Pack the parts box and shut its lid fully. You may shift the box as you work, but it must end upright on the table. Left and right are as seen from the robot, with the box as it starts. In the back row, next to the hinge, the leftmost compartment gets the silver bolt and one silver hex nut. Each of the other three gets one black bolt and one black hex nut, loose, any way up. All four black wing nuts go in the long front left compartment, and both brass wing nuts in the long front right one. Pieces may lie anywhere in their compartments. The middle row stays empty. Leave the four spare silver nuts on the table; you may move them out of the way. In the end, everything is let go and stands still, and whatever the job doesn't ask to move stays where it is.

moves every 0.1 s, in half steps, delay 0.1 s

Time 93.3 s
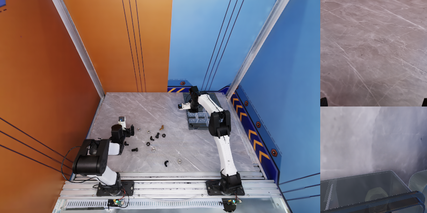C550 R563713417496596526502474597015 L437702376498543590600504500095

R503506508
R503504508
R501502506
hold
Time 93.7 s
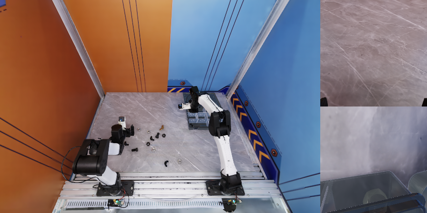C550 R563714418495596526502474596015 L437702376498543590600504500095

hold
hold
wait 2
R498500500500500500514
R498498500500500500511
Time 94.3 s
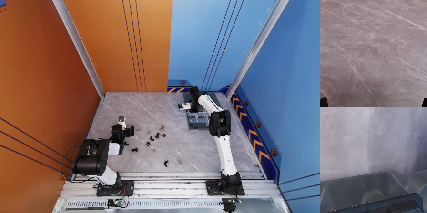C550 R563714418495596527502473596016 L437702376498543590600504500095

R500498500500500500510
R499502494
R499502494
R501502494
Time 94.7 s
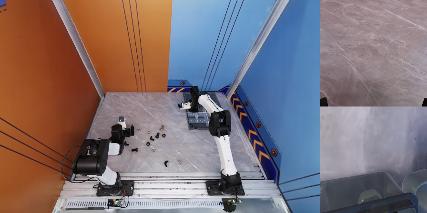C550 R563714419495596528502472596026 L437702376498543590600504500095

R503458480
R504416468496504499500
R507402465493518505500
R508388469495534509500
R512390469494548511500
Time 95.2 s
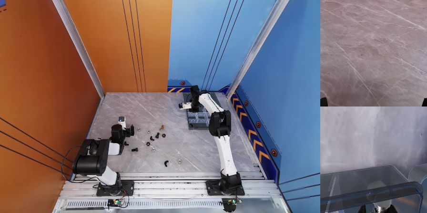C550 R564711416496597523505477597026 L437702376498543590600504500095

R517400468494554511500
R524414461492558511500
R532428456490560511500
R541434455492562511500
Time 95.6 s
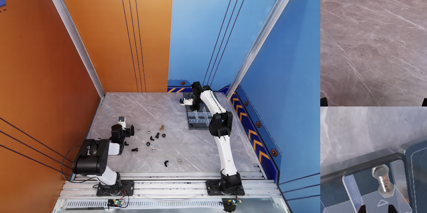C550 R565702412497598519527483595026 L437702376498543590600504500095

R542436457494562511500
R543444455497562510500
R540452457497562510500
R540462459497560510500
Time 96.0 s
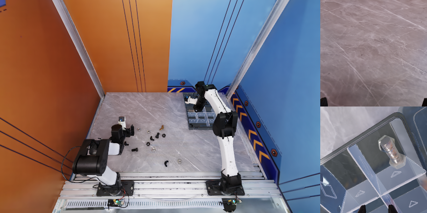C550 R571698405498599512554491584026 L437702376498543590600504500095

R539464465499560508500
R539464467499560506500
R539462467499562506500
R539460467501562504500
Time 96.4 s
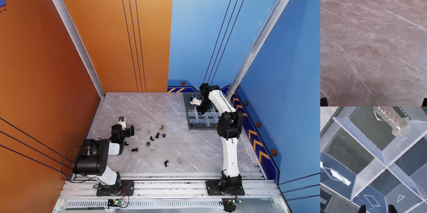C550 R577698398499600506575497566026 L437702376498543590600504500095

R539462463499562504500
R539464463500560502500
R539464465500560502500
R528468474502544500500
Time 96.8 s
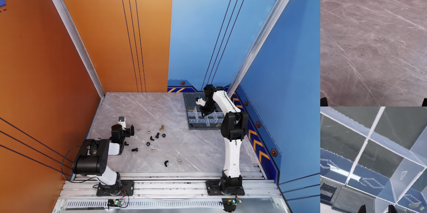C550 R583697392499600502590500543026 L437702376498543590600504500095

R526470475502542500500
R524472475502538498500
R526474475502538498500
R523472483504530499500
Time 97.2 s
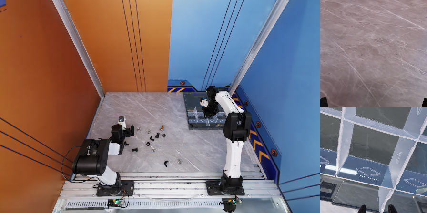C550 R586698388499600498597501524026 L437702376498543590600504500095

R520474487504526499500
R516478490505524497500
R516482488505524497500
R516482488505526497500
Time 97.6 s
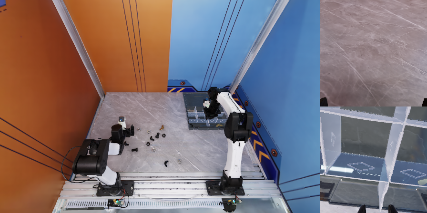C550 R588699386499600496599501513026 L437702376498543590600504500095

R517482490506526497500
R517478496508522497500
R514474500510516497500
R512470504510510497500
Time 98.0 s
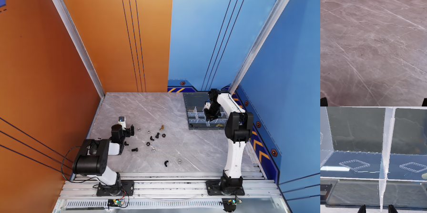C550 R589701384499600493600501503026 L437702376498543590600504500095

R510468503510506497500
R509468505510506497500
R510468503510504497500
R508472503508504497500
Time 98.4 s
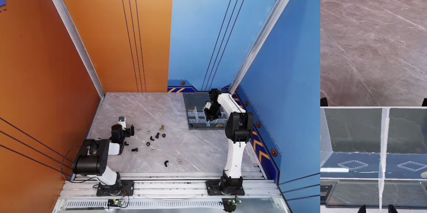C550 R590700384499600495600501501026 L437702376498543590600504500095

R506482503506502497500
R504498501
R502506500
R502506498
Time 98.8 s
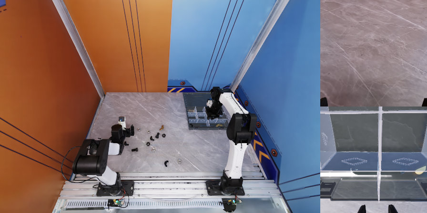C550 R590696384499600499600501500026 L437702376498543590600504500095

R502504500
R500504500
hold
hold
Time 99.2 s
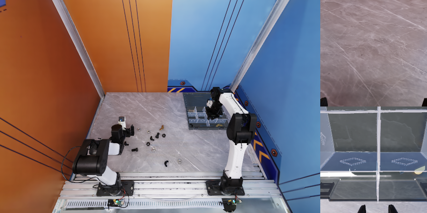C550 R590696384500600499600500500026 L437702376498543590600504500095

R500504500
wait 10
R499516494498500500540
R500528488498498500540
R500552488498498500534
